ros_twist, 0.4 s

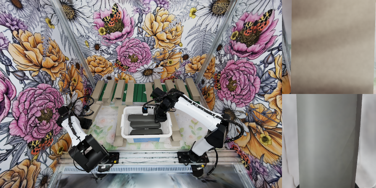R 182 -53 213, 0 29 -96, 100 -2 -1, 47. L 196 444 141, 42 3 -91, -20 -97 -13, 69. Camera -176 30 853, 67 2 -74, 0 -100 -3

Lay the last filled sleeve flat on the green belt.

right_twist: {linear: {x: 0.128, y: -0.008, z: 0.011}, angular: {x: -0.01, y: -0.10, z: -0.27}}
right_gripper: {position: 0.036}
left_twist: {linear: {x: 0.082, y: -0.070, z: 0.096}, angular: {x: 0.05, y: -0.02, z: -1.11}}
left_gripper: {position: 0.063}
